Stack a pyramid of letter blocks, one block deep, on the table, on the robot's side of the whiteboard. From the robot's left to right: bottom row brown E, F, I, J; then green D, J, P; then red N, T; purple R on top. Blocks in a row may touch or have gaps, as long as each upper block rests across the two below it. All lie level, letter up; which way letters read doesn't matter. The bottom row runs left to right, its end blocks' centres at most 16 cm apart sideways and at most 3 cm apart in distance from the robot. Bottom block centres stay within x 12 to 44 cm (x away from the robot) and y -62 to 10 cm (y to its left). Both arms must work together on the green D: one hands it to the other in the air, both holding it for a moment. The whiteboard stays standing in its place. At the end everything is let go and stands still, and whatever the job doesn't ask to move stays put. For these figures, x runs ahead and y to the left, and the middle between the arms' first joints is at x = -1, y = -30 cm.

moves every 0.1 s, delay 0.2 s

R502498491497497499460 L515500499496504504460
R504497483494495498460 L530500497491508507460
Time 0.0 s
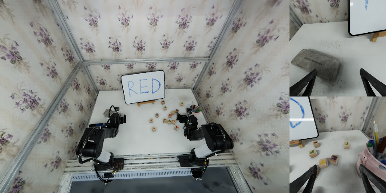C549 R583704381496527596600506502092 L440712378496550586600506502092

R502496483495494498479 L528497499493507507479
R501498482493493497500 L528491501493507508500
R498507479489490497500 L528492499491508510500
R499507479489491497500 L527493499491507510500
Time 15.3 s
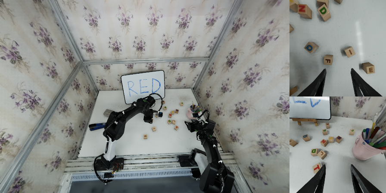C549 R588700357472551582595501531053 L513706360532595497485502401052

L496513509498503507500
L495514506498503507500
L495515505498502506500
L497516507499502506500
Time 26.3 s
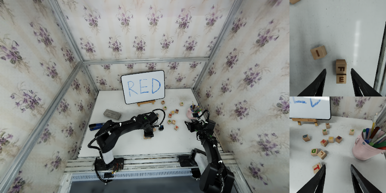C549 R588700357472551582595501531052 L512712335527596504506502400052

L500521515493486509500
L498528512493488510500
L499520510496491507500
L501515510498493505500
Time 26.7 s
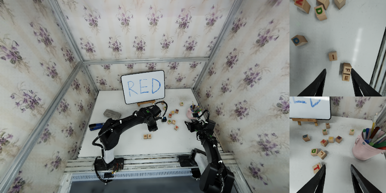C549 R588700357472551582595501531052 L518705343528596507520501402052

L500515507499494504500
L500519506499494504500
L500521506499495504500
L501521507499495504500
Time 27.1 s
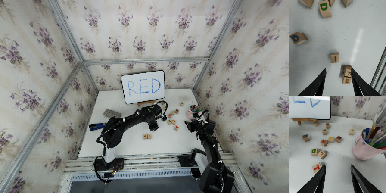C549 R588700357472551582595501531052 L519707345526596507527500404052

L501522506499495504500
L500520506499496504500
L500516505500497503500
L499514504500498503500
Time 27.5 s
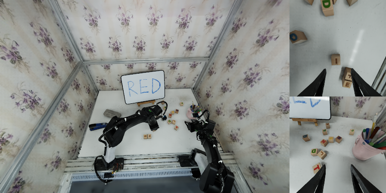C549 R588700357472551582595501531052 L519709347525597507531499405052

L499513503500499503500
L498513502499499504500
L497514502499499504500
L498512501499499503500
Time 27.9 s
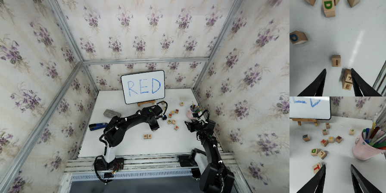C549 R588700357472551582595501531052 L520710347525596508532499405052

L498506501
hold
hold
hold
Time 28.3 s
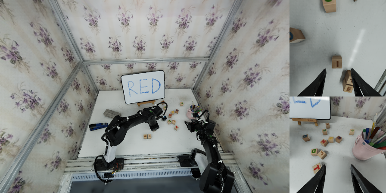C549 R588700357472551582595501531052 L519713348523597507533499406052

hold
L500509500
L500516501
L499521501
L498522500
L498519500
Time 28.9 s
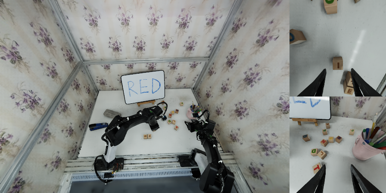C549 R588700357472551582595501531052 L520714348524597508533500406052

L499515500
L499513499
L498514498
L498515498
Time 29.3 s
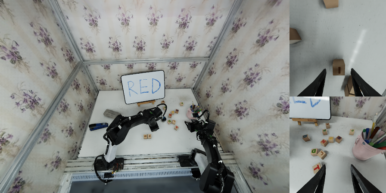C549 R588700357472551582595501531052 L520719349523597508533500406052

L498515498
L498512497
L498509497
L497507497
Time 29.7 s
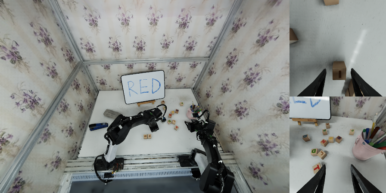C549 R588700357472551582595501531052 L520722349523597508533500406052

L497506497
L497506496
L497506496
L497505497
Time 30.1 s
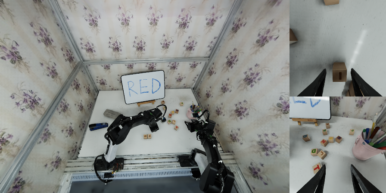C549 R588700357472551582595501531052 L520722349524597508533500406052

L498504498
L499502499
hold
hold
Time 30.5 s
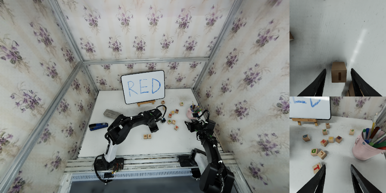C549 R588700357472551582595501531052 L519723349523597507533499406052

hold
L500500500500500501460
L500500500500500501460
L500500500500500500468
L500499500500500500472
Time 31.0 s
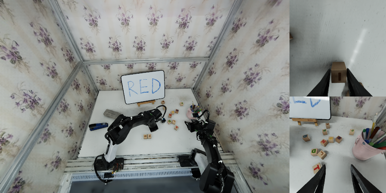C549 R588700357472551582595501531052 L519724348522597507533499406031

L501499499500500500472
L501499500500500500472
L501484499500501500490
L501469498500502500490
L503458484500510500490
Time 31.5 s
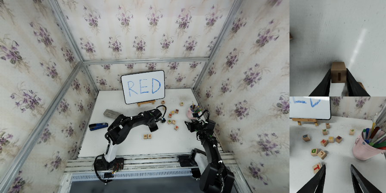C549 R588700357472551582595501531052 L519724348522597507533499406029

L507451470501518499490
L504466460501522499490
L505480458501522497490
L503494463501519497490
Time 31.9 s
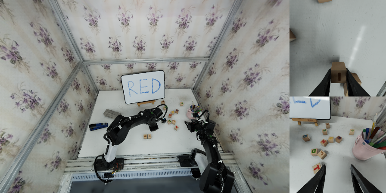C549 R588700357472551582595501531052 L519717345520598504526499403029

L500499474500513497490
L502501487501508496490
L504499495501505494490
L505499497501504494490
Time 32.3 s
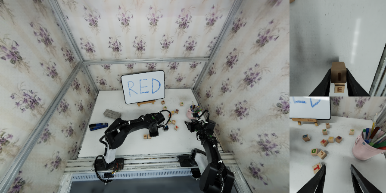C549 R588700357472551582595501531052 L519718334517598500508499400029

L505499497501504494490
L505497497501503494490
L505498497501502494490
L504498497501502494490
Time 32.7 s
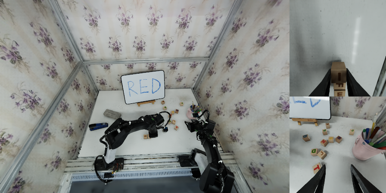C549 R588700357472551582595501531052 L518721333518598500506499400029

L505498498501502494490
L504498498500502495490
L505496499500502495490
L504496498500501496490
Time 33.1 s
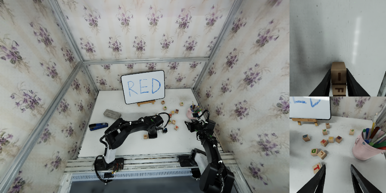C549 R588700357472551582595501531052 L518724333519598501505500400029

L503496498500501496490
L502496498500501496490
L502496497500501496490
L502496497500501497490
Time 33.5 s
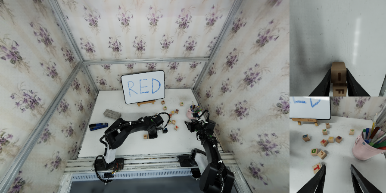C549 R588700357472551582595501531052 L518724333520598501505500400029

L502496498
L502496498
L501496498
L501496499
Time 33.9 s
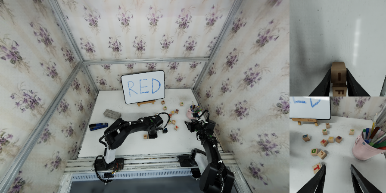C549 R588700357472551582595501531052 L518724333522598501504500400029

L501496499
L501496500
L501496500
L501497500
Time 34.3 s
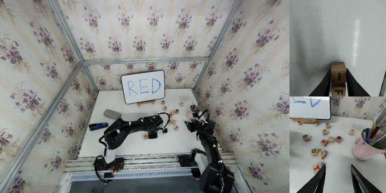C549 R588700357472551582595501531052 L519724332522597500504500400029

hold
hold
hold
hold
hold
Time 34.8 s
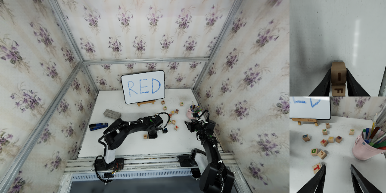C549 R588700357472551582595501531052 L519723332523597501504500400029

hold
R494502503495497494500 L501499502500500499524
R488504505490493488500 L501499502500500499524
R484505508486490483500 L501485501500500499521
R486505508485490480500 L501472501
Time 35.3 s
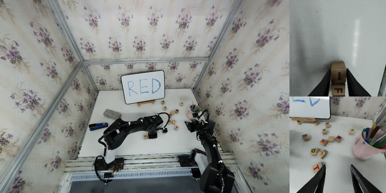C549 R587700357472553580595500533052 L518723332522597500504500400041

R490509505485491481500 L495460505500500495500
R492510502485491482500 L487456508500500491500
R496508501488493484500 L482465508499500491500
R495507501489492485500 L473478511498500490500
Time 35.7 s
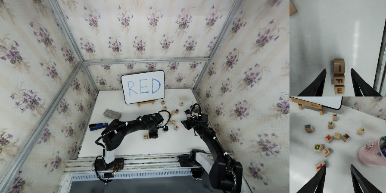C549 R580701360472568568588490546052 L519714333526596502504501400052

R494507501489491486500 L467492511497502489500
R493506502488491487500 L464499511497502488500
R492506503488490488500 L466498515498503485500
R491506502488489488500 L470495517500504482500
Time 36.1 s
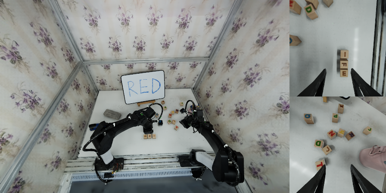C549 R577703361475578557581484556052 L510705338537593503507500400052

R491507501488489489500 L473495517501505482500
R490508500487487488500 L472496516501505481500
R490508500486487488500 L474496515501506481500
R491507499487488490500 L479497511501506484500
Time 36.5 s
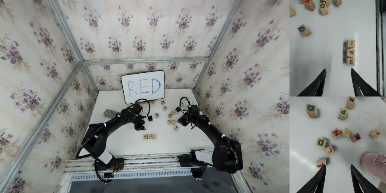C549 R573705363478586546572483567052 L497703345550586504509499400052

R491508498486487490500 L483497508501506485500
R491509497486486490500 L487499505500506486500
R492509496487487491500 L488501503499505488500
R492509495486486492500 L494504499498504492500
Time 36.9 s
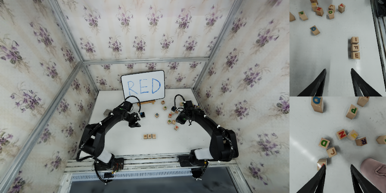C549 R569707365481592533562485577052 L488700351562578505508500400052

R493509494486486492500 L500508494497504495500
R492509496486486493500 L502510492496503497500
R495508493489490494500 L501511493495502498500
R497508491490491495500 L500511494495502499500
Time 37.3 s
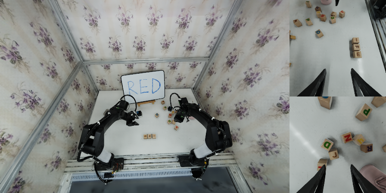C549 R566709367484596521550490586052 L486698353568573506506503400052

R498508491490491496500 L500510495495501499500
R497509494489490496500 L500510495496501499500
R496510494488489496500 L499507496497500500500
R496509493489490496500 L499503499
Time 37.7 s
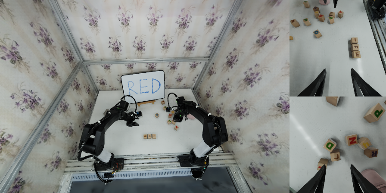C549 R565711367486598513542494590052 L486700351569573503504501400052

R498506491492492497500
R499504490493495497500
R500502491495497498500
R500502492495498498500
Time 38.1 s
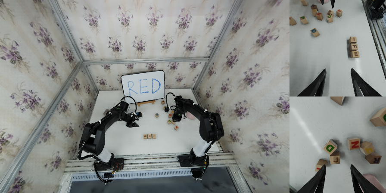C549 R563713368487599507536498593052 L486701351569572502504499400052

R500502492495498498500
R500502493496498498500
R500502494496498498500
R501502496497499499500
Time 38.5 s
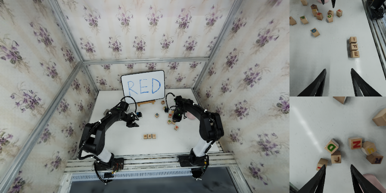C549 R563713367487599505534500594052 L486701351569572502504498400052

R501501498
hold
hold
hold
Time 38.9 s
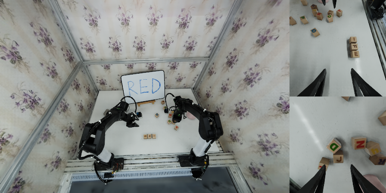C549 R563713366489599502533502594052 L486701351569572502504498400052

hold
R499508501
R498515501
R497520501
R498520500
R498517500
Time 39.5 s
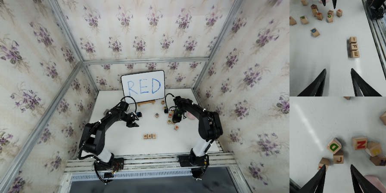C549 R563715366489599501533502594052 L486701351569572502504498400052

R498514500
R498514499
R499514498
R499515498
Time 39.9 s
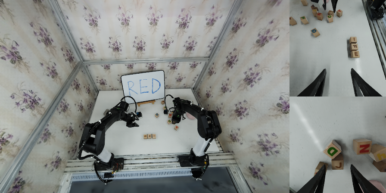C549 R563719367489599502533502594052 L486701351569572502504499400052

R499515498
R499512498
R499508498
R499505498
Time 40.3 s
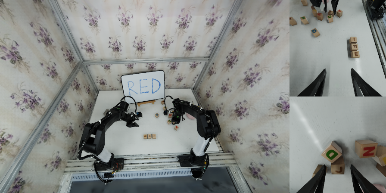C549 R563722366489599501533502594052 L486701351569572502504499400052

R499505497
R499505497
R499505497
R499504497
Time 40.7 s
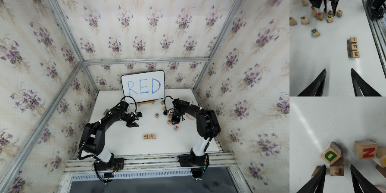C549 R563722367489599502533502594052 L486701351569572502504499400052

R499503498
hold
hold
hold
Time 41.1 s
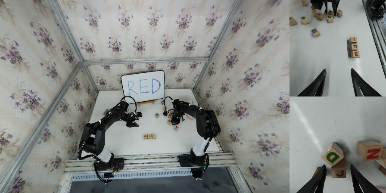C549 R563724366489599501533502595052 L486701351569572502504499400052

hold
hold
hold
hold
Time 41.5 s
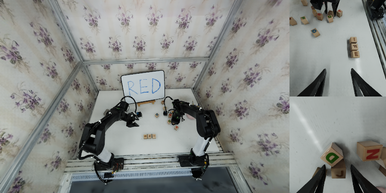C549 R563724366489599502533502594052 L486701351569572502504499400052

R500500500500500500460
R500500500500500500460
R500500500500500500467
R500500500500500500471
R500499500501500500471
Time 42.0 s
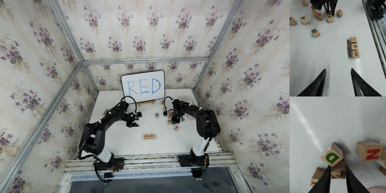C549 R563724366489599502533502594029 L486701351569572502504499400052

R500500500501500500471
R500485500
R501471499
R497451497
R493433496502499500490
R482441487503496500490
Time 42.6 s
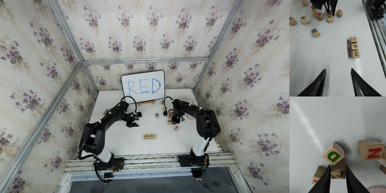C549 R563722365489599500533504594029 L486701351569573502504499400052

R476460475501493500490
R472479464498492499490
R472490464498492499490
R472494466499492499490
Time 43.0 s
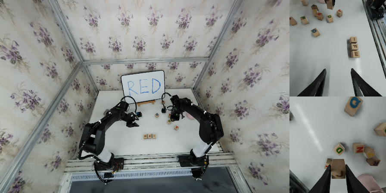C549 R555707362488599503527500596029 L486701351569573502504499400052

R472495469501492500490
R471496472502493501490
R471497474503493501490
R470497476503493502490
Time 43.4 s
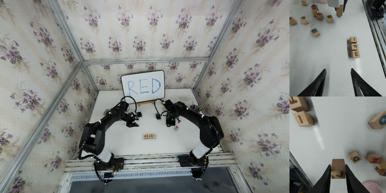C549 R545708350490599498515504599029 L486701351569573502504499400052

R479495487504496502490
R481495490504497503490
R482496491504497503490
R482497489503497502490
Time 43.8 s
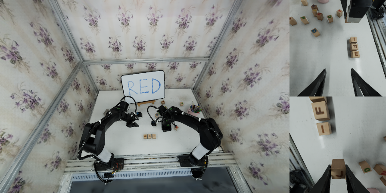C549 R536710341491600496505505600029 L486701351569573502504499400052

R482496489503497502490
R487496494503498502490
R491498497503499502490
R493500498503499502490
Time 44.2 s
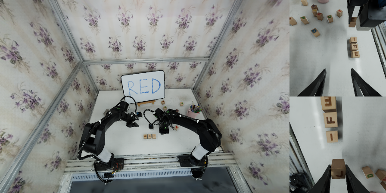C549 R531711336491600496500504600029 L486701351569573502504499400052

R493501498503499502490
R493501499502498502490
R492500500502498502490
R492501500502499502490
